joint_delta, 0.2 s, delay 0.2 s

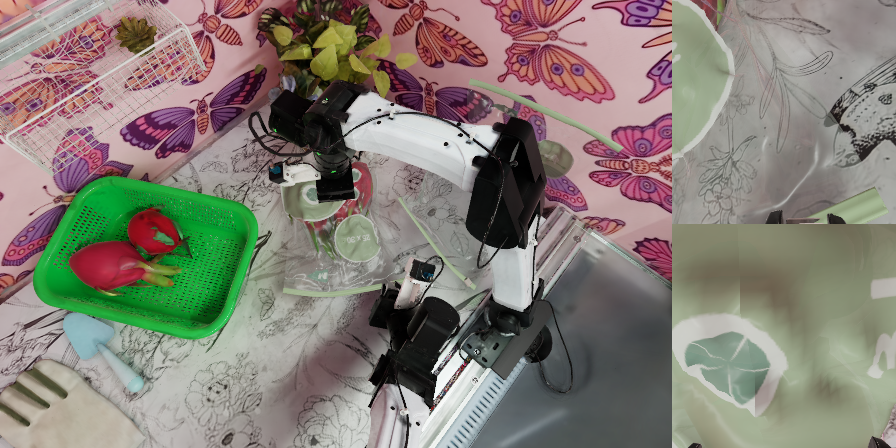R joints 10 119 105 -73 10 -39, 412 -259 114, 9 -16 -98, 75 -64 17, 70. L joints -77 124 73 9 -27 -1, 197 -195 38, 60 -53 -60, -78 -55 -29, 18. Camera 163 7 749, 27 -29 -92, -73 -69 1

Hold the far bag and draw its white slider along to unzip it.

R499525478495486499500 L491512513484485485497
